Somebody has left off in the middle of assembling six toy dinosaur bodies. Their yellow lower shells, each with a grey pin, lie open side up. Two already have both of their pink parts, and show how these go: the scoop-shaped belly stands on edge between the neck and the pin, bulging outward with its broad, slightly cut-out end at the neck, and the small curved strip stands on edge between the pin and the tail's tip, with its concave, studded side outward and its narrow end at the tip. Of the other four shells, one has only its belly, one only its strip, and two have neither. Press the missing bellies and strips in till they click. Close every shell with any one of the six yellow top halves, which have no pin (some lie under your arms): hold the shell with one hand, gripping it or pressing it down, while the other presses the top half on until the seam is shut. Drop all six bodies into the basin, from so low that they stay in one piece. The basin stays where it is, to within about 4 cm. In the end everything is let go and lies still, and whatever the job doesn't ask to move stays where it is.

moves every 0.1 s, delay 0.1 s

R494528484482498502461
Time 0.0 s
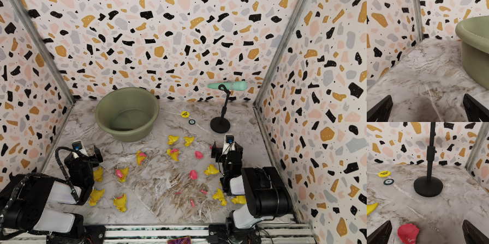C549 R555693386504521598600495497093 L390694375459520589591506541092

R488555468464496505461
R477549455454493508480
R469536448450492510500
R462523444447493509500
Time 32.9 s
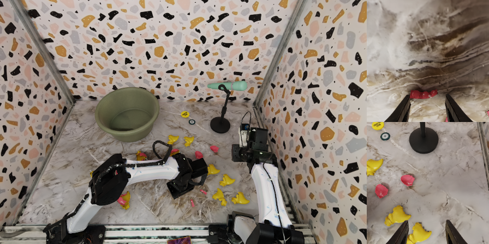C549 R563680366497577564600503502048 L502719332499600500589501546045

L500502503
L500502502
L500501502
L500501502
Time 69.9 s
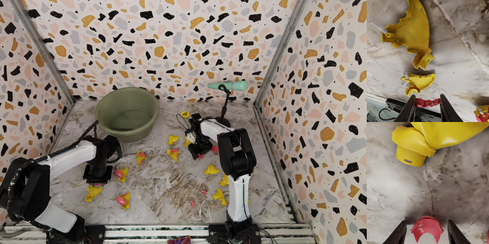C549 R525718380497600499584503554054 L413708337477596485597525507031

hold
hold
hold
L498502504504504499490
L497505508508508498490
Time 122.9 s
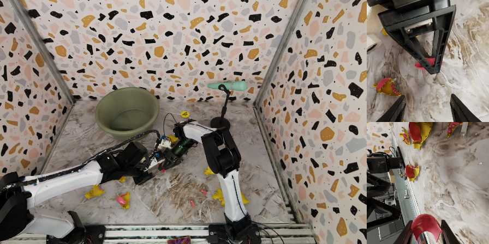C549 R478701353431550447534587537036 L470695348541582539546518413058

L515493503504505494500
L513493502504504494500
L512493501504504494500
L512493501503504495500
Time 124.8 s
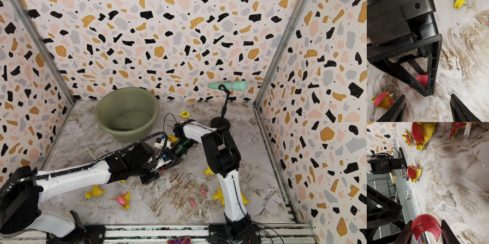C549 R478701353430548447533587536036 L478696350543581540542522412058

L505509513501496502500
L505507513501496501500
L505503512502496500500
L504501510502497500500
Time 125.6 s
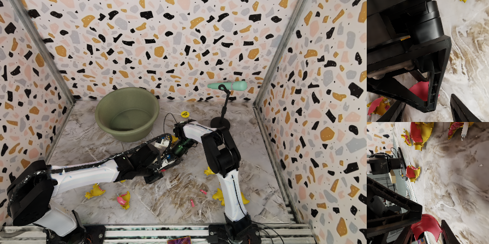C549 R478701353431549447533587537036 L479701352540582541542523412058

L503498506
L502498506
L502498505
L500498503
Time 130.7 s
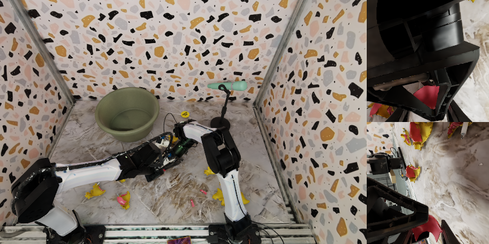C549 R478701353431549447534587536036 L479701355538582543545524414044

R500500501500500501513
R500500500500500500512
R501502501 L500497504
R501502500 L500496505503498500490
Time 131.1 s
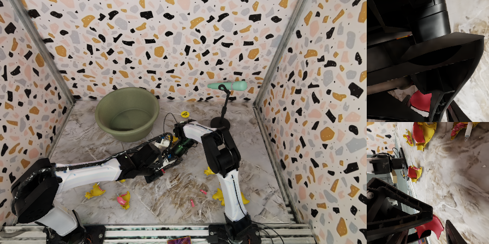C549 R478700353430548447532588536048 L479702353539583539543521412044

R501502501 L500496505503498500490
R510499500499499497500 L500496505503498500490
R519497500498497496500 L500497504503499500490
R532497509498498490500 L500497503
R542500518497499485500 L498499502
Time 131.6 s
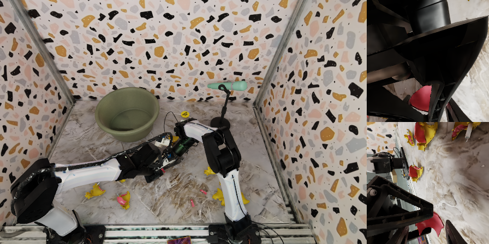C549 R480699354430548447532587537048 L479702353539583541544522413044

R545510508498500472500 L491504497502501504490
R546524493498500461500 L486507493501503507490
R543532465501504448500 L471507487502509514490
R540529448506508441500 L459505483503514519490
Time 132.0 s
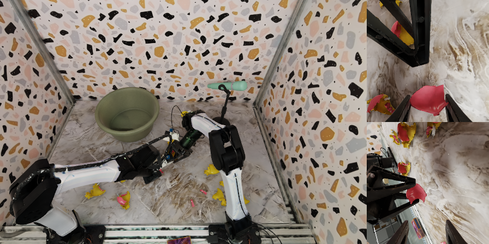C549 R491699359440563450550578538048 L476703352535584541542525413044

R537523438517516441481 L440503478503520526490
R535522443527523445481 L426503475502524532490
R537525444533528455490 L417504473500529535490
R536525447537529465500 L414505469496533537490
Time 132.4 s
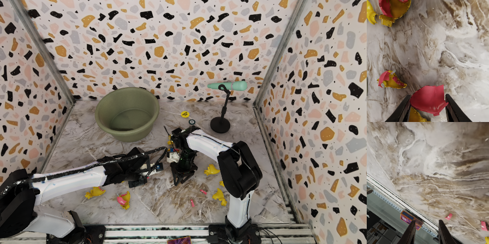C549 R500702333477590463583538542030 L459703347523589540520536409044

R529523461533524477500 L414507468492536536490
R521519475528519486500 L415507467489538535490
R511514497519516492500 L417507469486536531490
R508512509513513494500 L419506470484534528490
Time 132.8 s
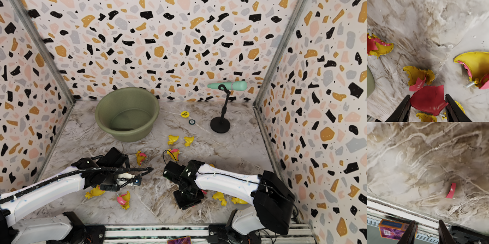C549 R508706314494599490592509537030 L432702340505594534482534408044

R505509514509510495500 L433507476485526521490
R505509512507506496500 L446510479486521516490
R506509510506504495500 L468511483488516510490
R506509509506503495500 L482511486490511506490
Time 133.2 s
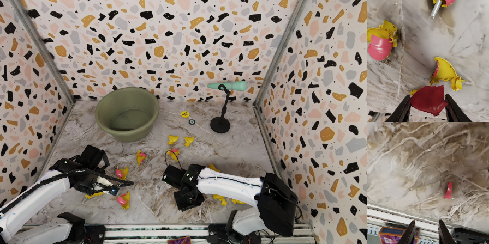C549 R508707315494600496595507531030 L410703336491596526460520410044

R506508507505502496500 L494508489493508503490
R505506505503502497500 L497507491494505502490
R503503503 L499505492495503501490
R501501502 L499504493496501500490
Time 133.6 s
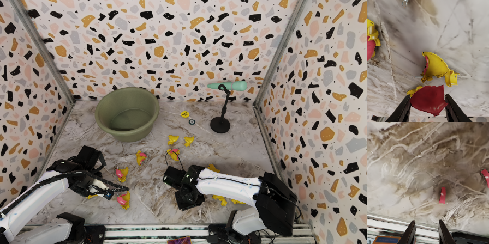C549 R509709317498600500596502528030 L408704335489597523453516413044

L499504493496501500490
L499504493496501500490
L499504494496500500490
L500503495497500500490
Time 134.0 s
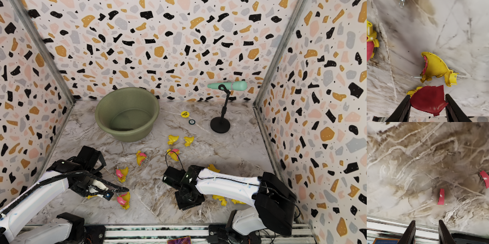C549 R509709317498600501596501528030 L407705335489597523452515414044

L500502497
L500502498
hold
hold
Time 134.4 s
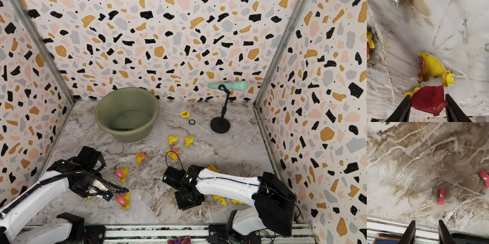C549 R509709317498600501596501528030 L407705334489597521452513413044

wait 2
R499503503500498501500 L499502501501496500490
R498506507501496502500 L497503503501493501490
R503513513501497502500 L495507503500492502490
R509519516501499502500 L494510503499492503490
R511521515500501501500 L495509503499494503490
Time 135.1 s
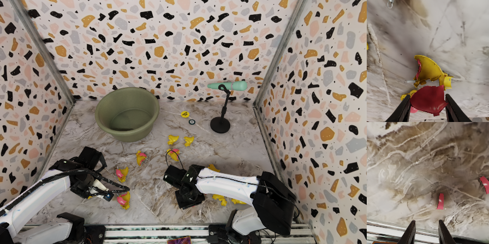C549 R510711319498600501596502529030 L407707333487598517455510411044

R508520512 L495506503500495502490
R503516508500499501500 L496502505501496502490
R501514504 L497500504502497501490
R500509502 L498499504502498501490
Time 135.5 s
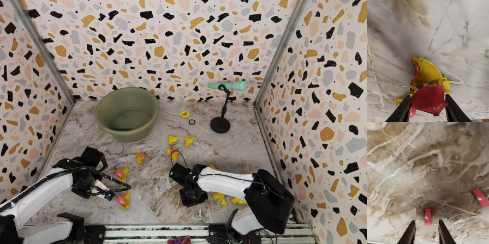C549 R514717322499600500596501527030 L406709333486598514458507410044

R500507500500499500500 L498498504502498501490
R500504501 L498499504502498501490
R500503501 L498498504502498501490
R500502501 L498498503502499501490
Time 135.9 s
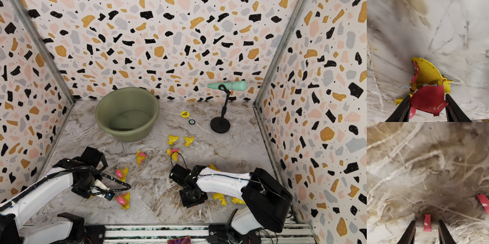C549 R514719322499600500596501528030 L406709333486598514458507409044

L499499503
L499499502
hold
hold
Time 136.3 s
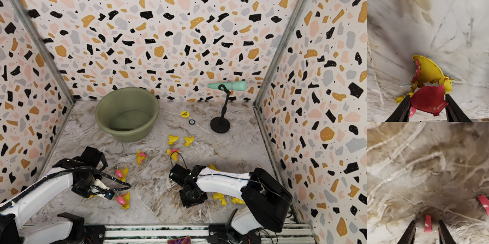C549 R514719322499600500596501528030 L405709334485598515459508409044

hold
hold
hold
L500500502
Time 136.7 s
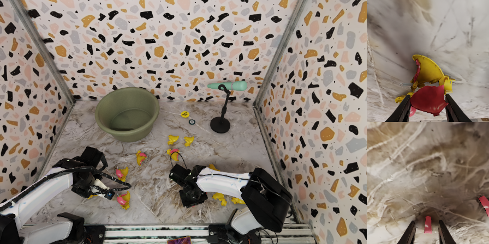C549 R514719322498600500596501528030 L405709334485598516459508409044

L500501504501500500490
L499503505
L499505505499500501490
L498508504
L498509504497500502490
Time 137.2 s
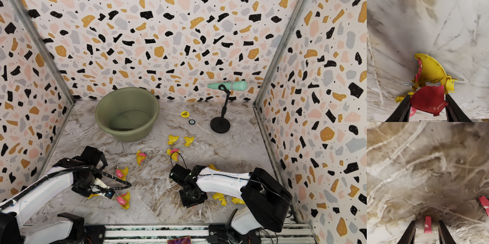C549 R514719322498600500596502528030 L405710335484597516460509409044

L498510504498500502490
L499511504497501502490
L498512502497501501490
L497513500497501501490
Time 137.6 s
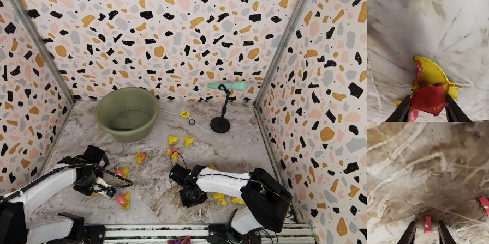C549 R514719322498600500596502528030 L404712336483598514461506408044

L497511498497501501490
L498510496496501501490
L499509495496501500490
L500509494496501500490
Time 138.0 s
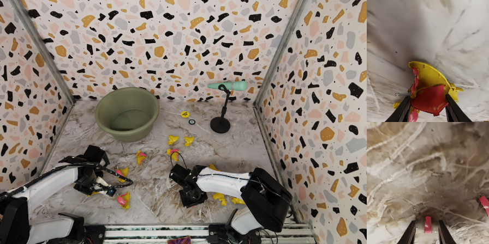C549 R514719322498600500596502528030 L403714337481597514462505408044

L501509493496502499490
L501509493496502499490
L501509492495502499490
L501509492495502499490
L501509492495501499490
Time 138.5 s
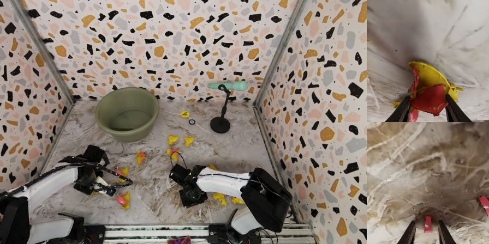C549 R514719322498600500596502528030 L403714338480597514462505408044

L501509492495501499490
L501508492496501499490
L501508492496501499490
L501508492496501499490
L501509492495501499490
L501509491495501499490
L501506491496501500490
L500503491497501500490
L501498494500501499490
L501492497503501499490
L502490498504501499490
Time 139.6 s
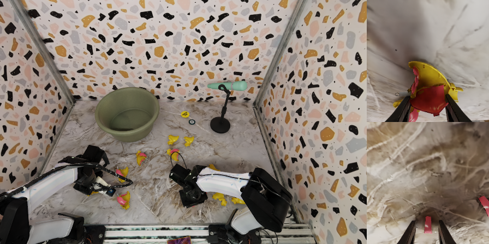C549 R514719322498600500596502528030 L403714338480597514462506408044

L503488501504501499490
L503492500
L502494500
L502495501
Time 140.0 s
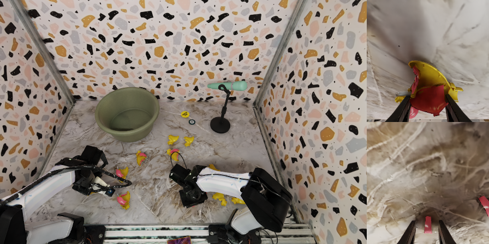C549 R514719322498600500596502528030 L403712337481597517462509408044

L503495501
L503495501
L503495501
L502495502
L502496502
L502496503
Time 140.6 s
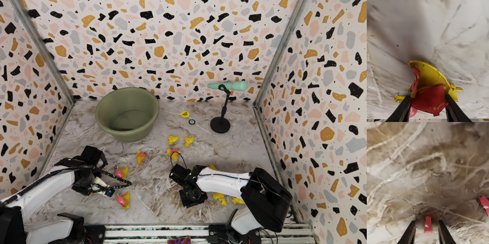C549 R514719322498600500596502528030 L403711337481597517462509408044

L502497503
L501498502
hold
hold
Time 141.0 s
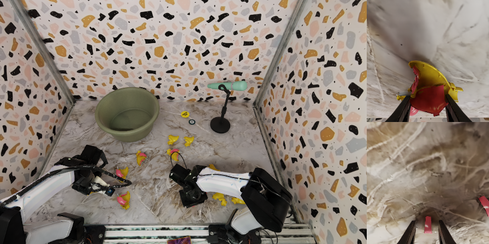C549 R514719322498600500596502528030 L403710338481597518461510408044

hold
L500505501498499500490
L499510501495499501490
R500501500500500500470 L499510501495499501514
R500500500500500500470 L500507502497499500507
R502498499500500500490 L500502503500499500506
R502498499500500499493 L500501503
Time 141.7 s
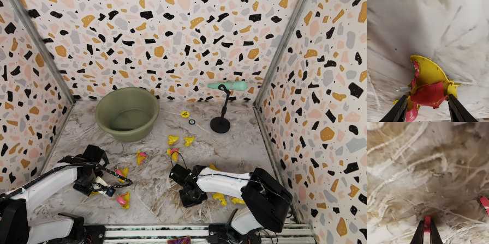C549 R514719322498600500596502528008 L403713337480597514461505408052

R501498499500500499493 L500502502
R501498499500500499493 L500502501
R501498499 L500502501
R504494498499501498493 L500501498
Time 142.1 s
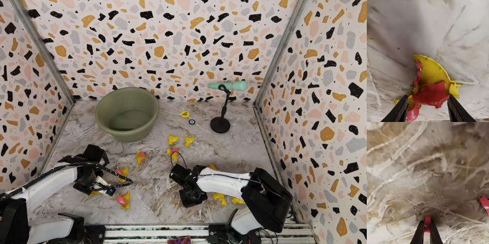C549 R514719322498600500596502528008 L403713338481597514462506408050

R507491496498502497493 L499499495498499500500
R500482501501506499493 L500495493498499501508
R491473507505510502493 L500491491497499501508
R465463516512516511493 L503486491497498500500
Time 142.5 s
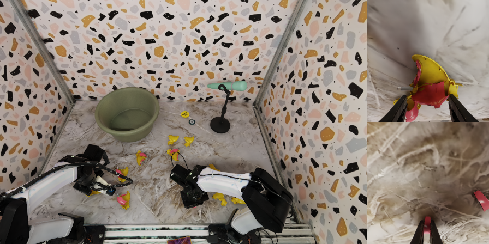C549 R516718322501600499597499526008 L403712337480597513463505407056

R443457521518520518493 L505482489498497499500
R421454520520524525493 L509479489498492496500
R406453520520528531493 L512479487498486493500
R397451521517532538493 L517480488496473488500
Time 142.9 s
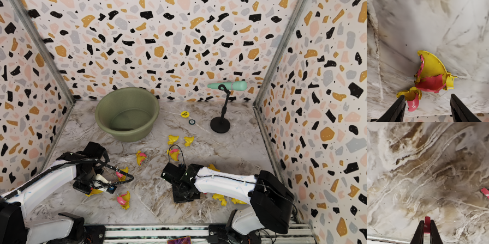C549 R501709326489598514599509511008 L405707337482597513467506406058

R393451521514533542493 L521483488494463484500
R399452520509531543493 L525485488491453481484
R402452518507528543493 L527488488488447480484
R420457515504522536493 L528488488485443480492
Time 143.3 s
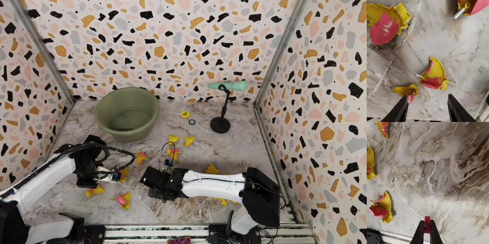C549 R475700329467589532592539488008 L412700337493600507501507400047

R436462511503516530493 L528487489483441481500
R456467508502510522493 L528486489480440483500
R469471506503506517493 L529486489478440484500
R476473504503503513493 L529486489475440485500
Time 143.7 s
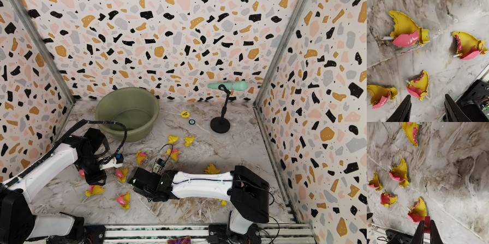C549 R462697332456581539580555476008 L420697337509600497548493412042

R478475502503501511493 L529485490473440486500
R480476501503500510493 L529484491470441488500
R480476501503500510493 L529483491468442489500
R483479501503500508493 L529483491465444490500
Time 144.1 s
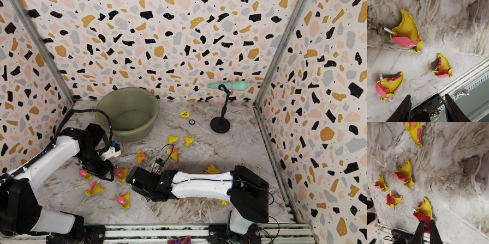C549 R459695333453579540577559474008 L429692337529594485587467463042

R489486502502500506493 L529482491463445490500
R495493501 L529482493461446491500
R499498501 L529481494459447492500
L529481495457449493500
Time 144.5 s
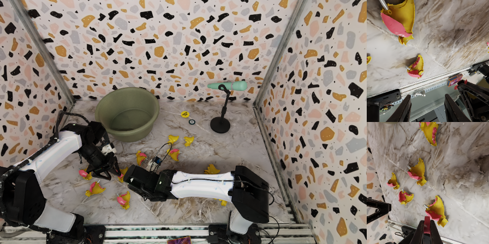C549 R455691333448575542573564475008 L437688338547585477588458522042

L528481497456451493500
L527484497459457494500
L526487498462462494500
L524493495471473495500
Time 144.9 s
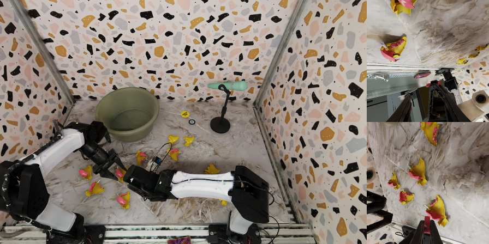C549 R455691333448575542573564476008 L444685339562574473565472571042

L523500491477481496500
L518505486483490497500
L513506484488495497500
L508503488492497497500
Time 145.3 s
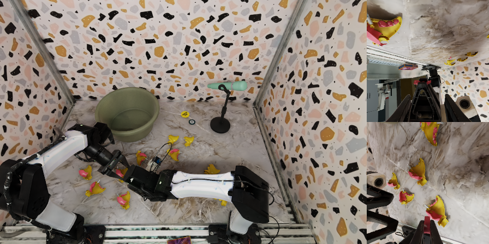C549 R455691333448575542573564476008 L450685338568568472550485585042

L505501490494498497500
L504499491495499497500
L503499490495499497500
L503499489495499498500
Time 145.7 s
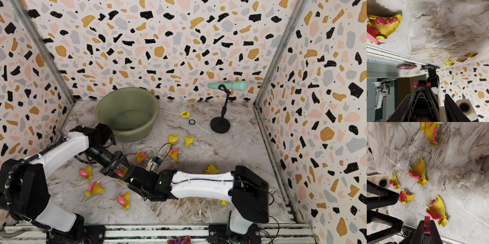C549 R455691333448575542573564476008 L451686338569567472549487586042

L502498491496500498500
L502497494
L500497496
L500498496
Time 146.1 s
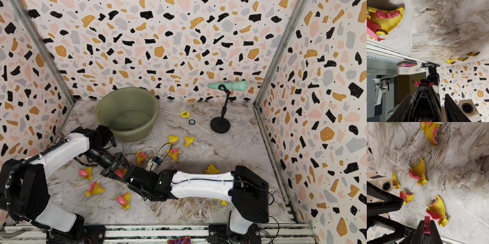C549 R455691333448575542573564476008 L451686336570565470548488587042

L499499497
hold
hold
hold
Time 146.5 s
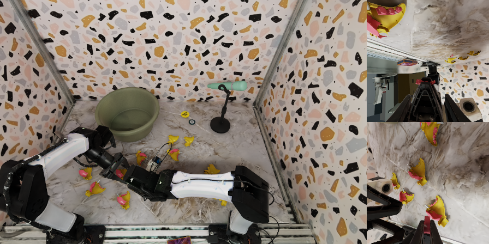C549 R455690333448574542573564476008 L451685335570564470548489587042

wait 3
L502504502500498502500
L505508504500495504500
L510512500500495505500
L513513498500496505500
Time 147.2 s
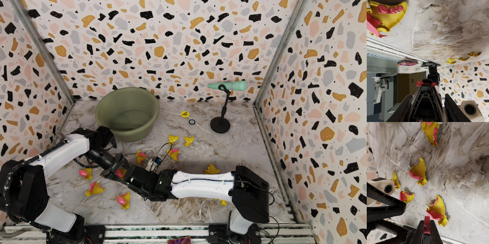C549 R455690333448574542573564476008 L452686334570565469547491588042

L512513498501497505500
L509513500501497504500
L505511502502497504500
L503509503502498503500
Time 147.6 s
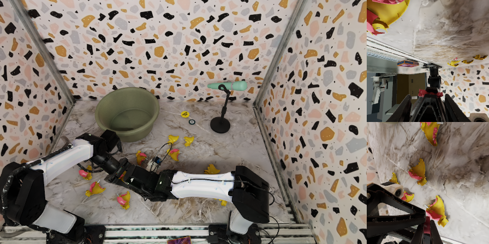C549 R455690333448575542573564476008 L456689331568565468547494588042

L501506505503498503500
L500505506503498503500
L499504505503499502500
L499504505503499502500
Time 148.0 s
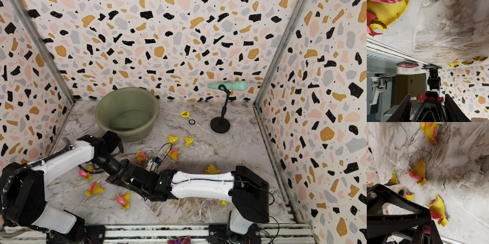C549 R455690333448575542573564476008 L457690331568566468547495588042

L499504505503499502500
L499504505503499502500
L499503504502499502500
L499502503
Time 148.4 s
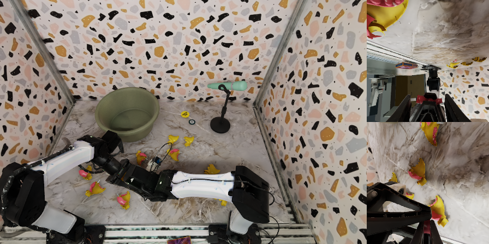C549 R455690333448575542573564476008 L457691332568567469546494588042

hold
hold
hold
hold
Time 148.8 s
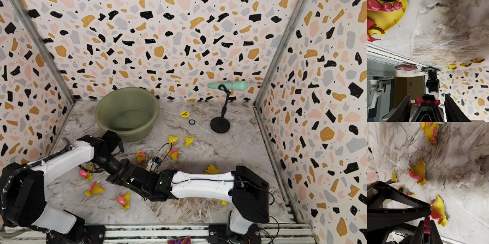C549 R455690333448575542573564476008 L457691332567568470546493589042

hold
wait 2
L500499499500500500460
L500499499500500500460
L500499500500500500470
